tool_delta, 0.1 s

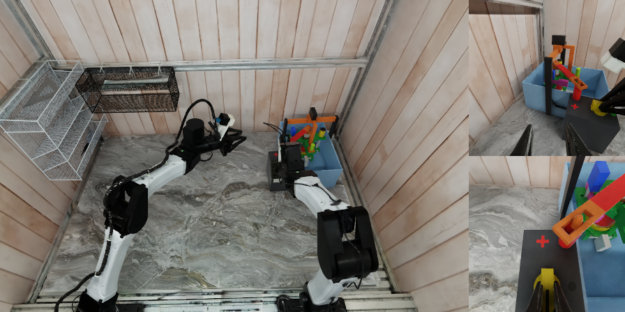R 151 758 575, -4 65 75, 100 0 5, 12. L 5 682 651, 91 12 39, 40 1 -92, 32. Camera 903, -2 78 63, 100 3 0

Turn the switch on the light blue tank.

R499501500498501501524 L500500500500500500501
